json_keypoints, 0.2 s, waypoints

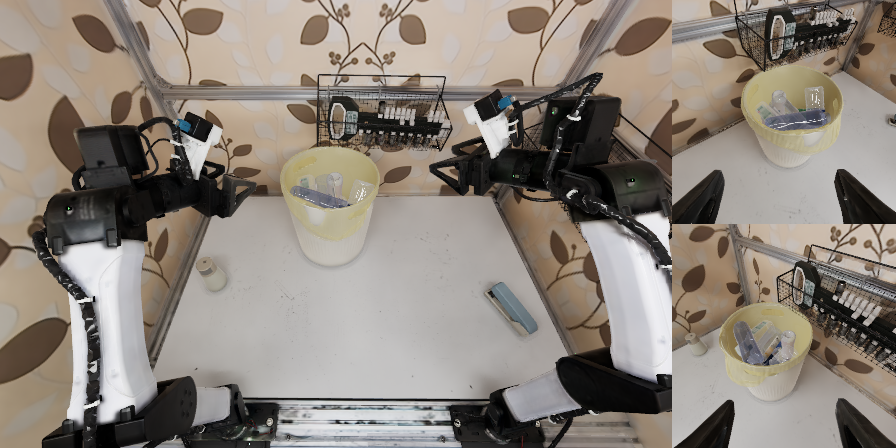R 369 -142 473, 67 65 -37, 70 -71 1, 71. L 339 257 452, 74 -52 -42, -57 -82 1, 80. Camera -57 63 802, 63 1 -77, 1 -100 0
{"right": {"points": [289.4, -219.4, 516.9, 337.5, -109.3, 471.9, 401.3, -174.2, 473.1]}, "left": {"points": [249.5, 319.9, 502.1, 310.0, 216.1, 452.3, 367.3, 298.7, 451.2]}}

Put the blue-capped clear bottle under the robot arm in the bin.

{"right": {"points": [298.4, -218.5, 500.9, 340.4, -108.1, 450.5, 406.4, -171.7, 449.4]}, "left": {"points": [249.5, 319.9, 502.2, 310.0, 216.1, 452.3, 367.3, 298.6, 451.1]}}
